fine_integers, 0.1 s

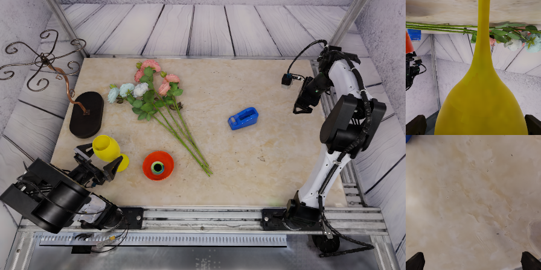R 425 -376 98, 12 15 -98, 89 -46 4, 95. L 200 319 118, 81 -57 -17, 57 82 -2, 94. Camera -110 -1 846, 46 0 -89, 1 -100 0
42477,-37554,9752,-26085,-16018,-2833,9468,19990,31922,11827,5132,16860,-4662,9415

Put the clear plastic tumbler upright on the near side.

44874,-38675,11327,-29141,-11220,-4848,9479,18256,32507,12871,5398,17723,-4875,9500
